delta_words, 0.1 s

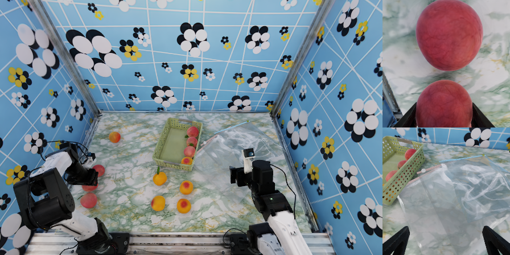R 214 728 377, -12 58 81, 99 0 15, 91. L -480 843 357, -2 100 1, 100 2 -4, 63. Camera 904, 0 77 63, 100 0 0

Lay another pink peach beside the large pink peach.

R right 0 open 1 L left 6 down 12 away 11 tipaway 4 ccw 1 tipleft 1 close 5
